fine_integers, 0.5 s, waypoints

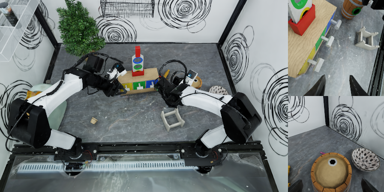R 294 -259 162, 69 -64 -34, -67 -74 1, 94. L 262 80 167, 12 -68 -73, -80 -50 33, 39. Camera -199 -8 881, 51 -2 -86, -2 -100 1
29381,-25895,16213,21244,-8177,14822,9354,26193,8018,16693,22217,-10675,5753,3870

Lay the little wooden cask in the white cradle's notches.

30847,-26557,13682,21285,-8961,14521,9438,26136,8043,16658,22231,-10666,5710,3976
